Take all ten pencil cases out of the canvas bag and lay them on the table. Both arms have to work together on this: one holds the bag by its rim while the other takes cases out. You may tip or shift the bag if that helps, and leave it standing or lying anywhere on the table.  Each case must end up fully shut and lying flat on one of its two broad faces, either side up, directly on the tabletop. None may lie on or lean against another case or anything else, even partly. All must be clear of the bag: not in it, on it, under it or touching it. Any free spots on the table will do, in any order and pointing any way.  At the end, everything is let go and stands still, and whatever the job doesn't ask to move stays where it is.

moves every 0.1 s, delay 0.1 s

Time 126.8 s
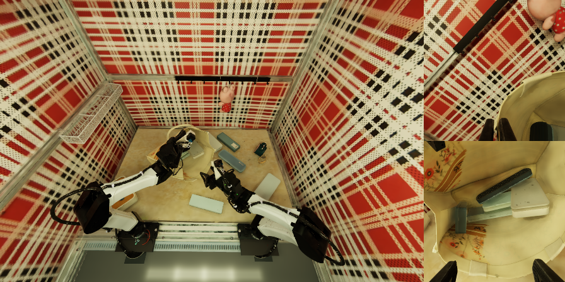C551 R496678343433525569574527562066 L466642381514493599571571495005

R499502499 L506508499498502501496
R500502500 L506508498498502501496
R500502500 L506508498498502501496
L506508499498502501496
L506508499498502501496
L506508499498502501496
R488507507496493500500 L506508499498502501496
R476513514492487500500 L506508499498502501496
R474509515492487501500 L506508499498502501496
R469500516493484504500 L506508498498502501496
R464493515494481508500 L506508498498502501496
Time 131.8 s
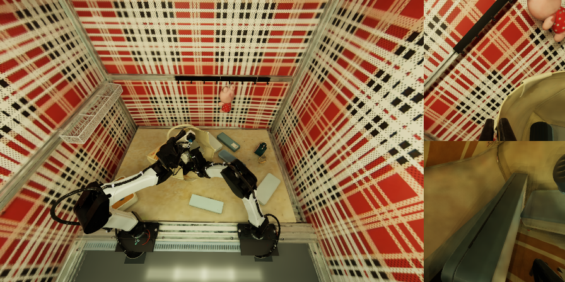C551 R445701358407537507529557577066 L466642381514493599571571495005

R502500504 L506508499498502501496
R502500504501503499490 L506508499498502501496
R502501504501505497490 L506508499498502501496
R503501504502506496481 L506507499498502501496
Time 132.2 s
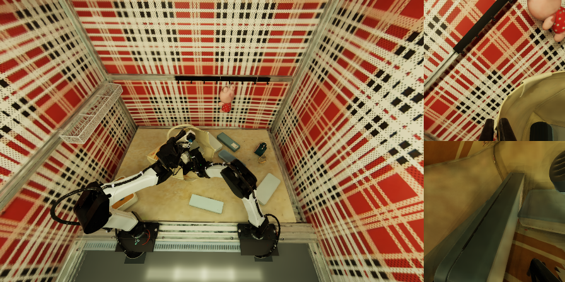C551 R445702359408538509531556577059 L466642381514493599571571495005

R503501503502507495486 L506507499498502501496
R502499502502507494479 L506508499498502501496
R503497502503507494485 L506508499498502501496
R503494502503506496463 L506508499498502501496
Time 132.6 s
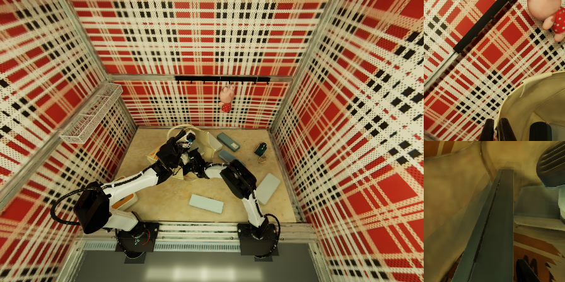C551 R446705360411543514538554575033 L466642381514493599571571495005

R503489503503504498470 L506508498498502501496
R501485500503501501474 L507508498498503501496
R501485500503501501474 L507508499498503501496
R501485500503501501474 L507507499498503501496
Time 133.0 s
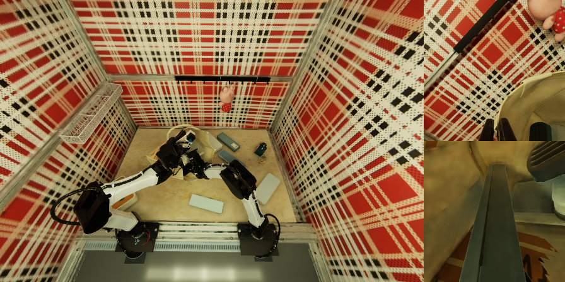C551 R446706360413546517543553573026 L466642381514493599571571495005

R512475499502500502490 L507508498498503501496
R523465499501499503490 L507507499498503501496
R540455498500499502490 L507507498498503501496
R552453497499499501490 L506508499498502501496
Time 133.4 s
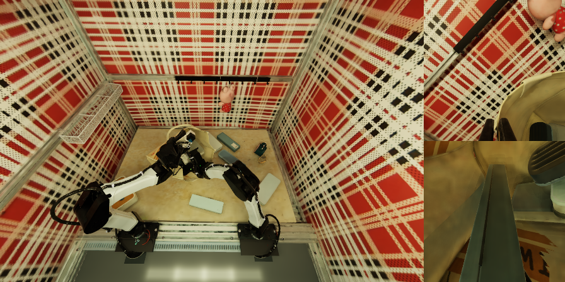C551 R449701359413547518544553573026 L466642381514493599571571495005

R553462494500500498490 L507508499498503501496
R548473489500499495490 L507507499498503501496
R543484484499499493490 L506507499498502501496
R531496485498497494490 L507508499498502501496
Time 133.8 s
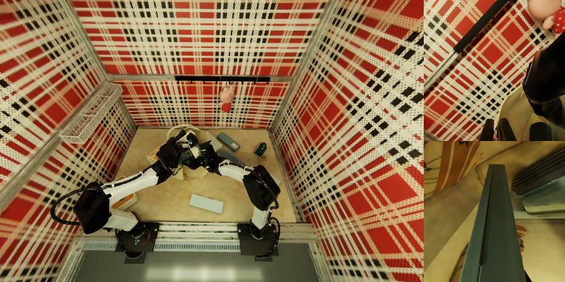C551 R465686361415547524548551571026 L466642381514493599571571495005

R532496483499498493490 L507507498498503501496
R535493484500500492490 L506507499498503501496
R540488481502501490490 L507508499498503501496
R532488485503500493490 L507508498498503501496
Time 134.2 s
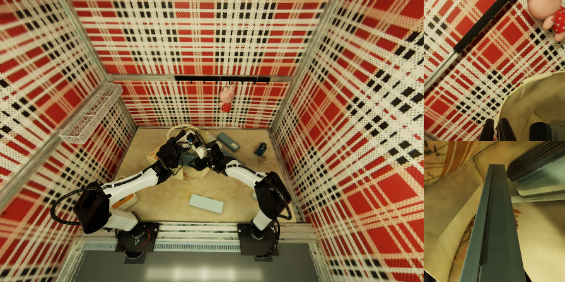C551 R475682356419553524552548570026 L466642381514493599571571495005

R538484481505501490490 L507508499498502501496
R547485476505503485490 L507508499498502501496
R547488475505503484490 L507507499498503501496
R539490479505502487490 L506507499498503501496
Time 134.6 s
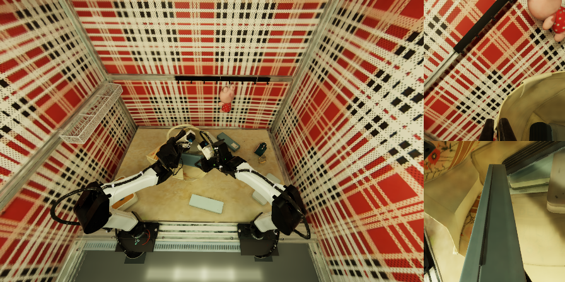C551 R486673350424559529558539571026 L466642381514493599571571495005

R528499487503501489490 L507507498498503501496
R521505492501501490490 L507508498498503501496
R517503495501501492490 L507508498498503501496
R513497496503501495490 L506507499498502501496
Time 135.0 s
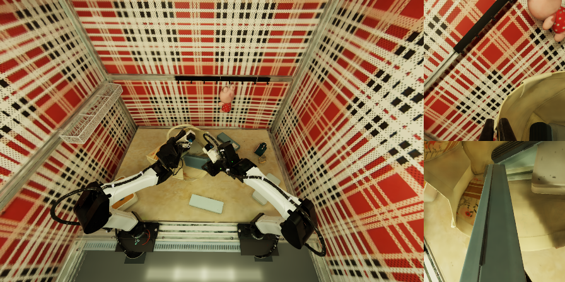C551 R494671345432566532563531571026 L466642381514493599571571495005

R510492497504500497490 L506507499498502501496
R508490498504500498490 L507508499498503501496
R507490498504499498490 L507508499498503501496
R507490498504499498490 L506508499498502501496
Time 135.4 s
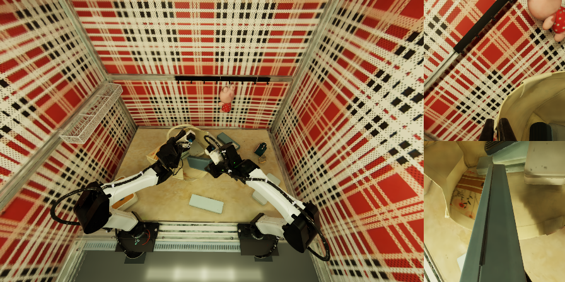C551 R498671343436569534566526570026 L466642381514493599571571495005

R505490499504499499490 L507508498498503501496
R502491500503499500490 L506507499498502501496
R500492502503499501490 L506508499498502501496
R499493503503499502490 L507508498498503501496
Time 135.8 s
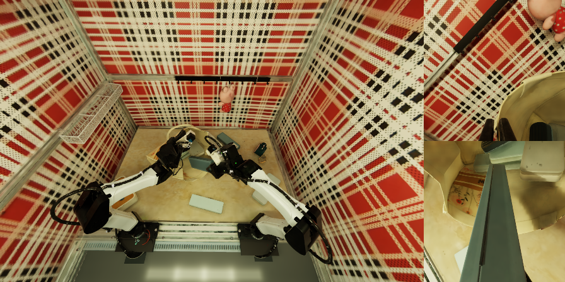C551 R500670342438570535567524570026 L466642381514493599571571495005

R498493503503498502490 L507507499498503501496
R498493502503498502490 L507508499498502501496
R497493502503498502490 L507508499498502501496
R497493502502499502490 L506507499498503501496
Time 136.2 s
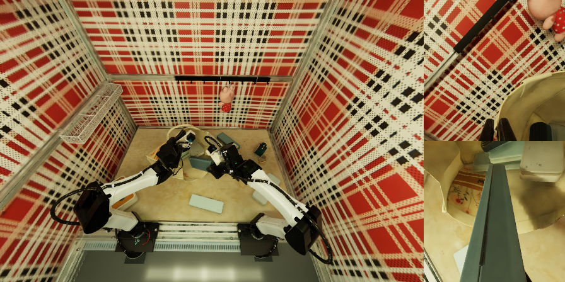C551 R500670342438570536567523571026 L466642381514493599571571495005

R497494502 L507508498498503501496
R498495501 L507508498498503501496
R498498501 L506508499498502501496
L507508499498502501496
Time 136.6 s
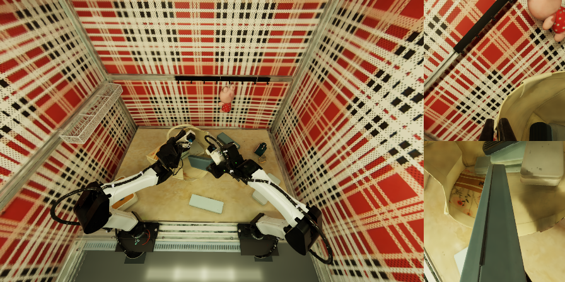C551 R500669342437569536566523571026 L466642381514493599571571495005

L507508499498503501496
L506508499498502501496
L507507498498503501496
L507508499498503501496
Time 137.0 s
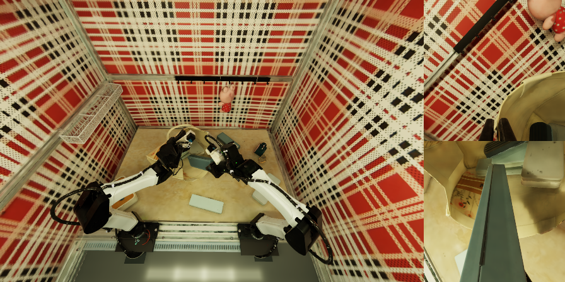C551 R499668342437568536566523572026 L466642381514493599571571495005

L506507499498502501496
R515502495501502494490 L507508498498503501496
R530503490502504488490 L506507498498502501496
R536504488502505485490 L506508499498502501496
R544509488502507481490 L507507499498503501496
R548514489501508477490 L507508499498503501496
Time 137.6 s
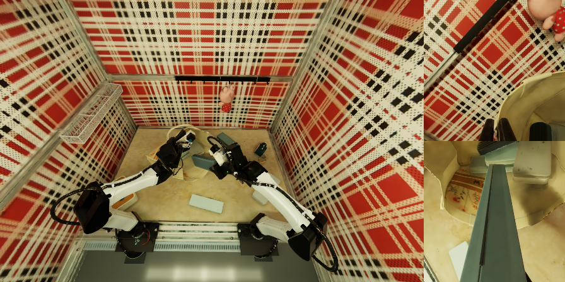C551 R505666341441570541569516571026 L466642381514493599571571495005

R542516491500507479490 L507508499498502501496
R545518493499507476490 L507508498498503501496
R548520495500508474490 L506508499498502501496
R539517496499506479490 L507508499498503501496
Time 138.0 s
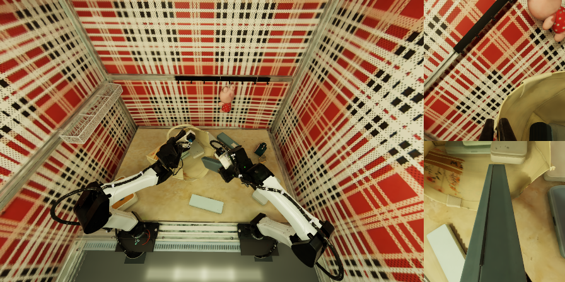C551 R516668339457578546574502567026 L466642381514493599571571495005

R541519498499507477490 L507507498498503501496
R543522501499507475490 L506508499498502501496
R547527504499508471490 L507507498498503501496
R550531506498508469490 L507507498498503501496
